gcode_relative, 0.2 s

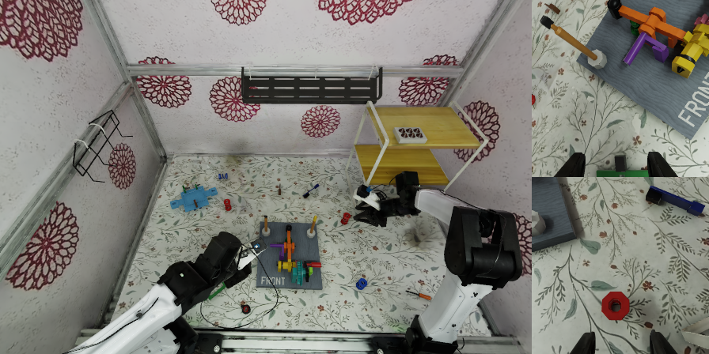R 401 -238 78, 27 65 -71, 93 -37 1, 42. L 210 154 139, 56 -34 -75, -78 -52 -35, 43. Camera -74 76 833, 65 2 -76, 2 -100 -1

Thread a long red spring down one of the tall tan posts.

T1 G91 G1 X1.9 Y5.5 Z-8.4 A-0.2 B0.4 C-1.1 S42.4
T2 G91 G1 X0.0 Y0.0 Z0.0 A0.0 B0.0 C0.0 S42.7
